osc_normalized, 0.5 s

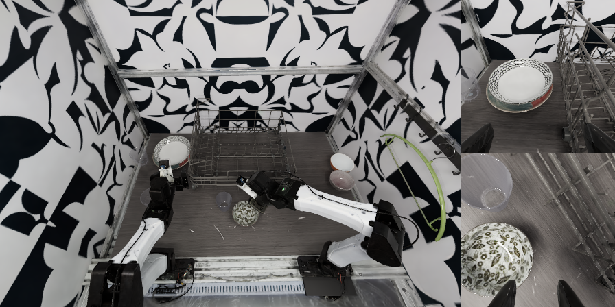R 233 -43 147, 42 23 -88, 78 -59 22, 36. L 345 306 183, 96 5 -27, 6 -100 1, 87. Camera -129 63 888, 63 -1 -78, -2 -100 0

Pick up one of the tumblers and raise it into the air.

[-0.001, 0.361, 0.003, -0.037, 0.091, 0.245, 0.17, 0.000, 0.000, 0.000, 0.000, 0.000, 0.000, -1.00]
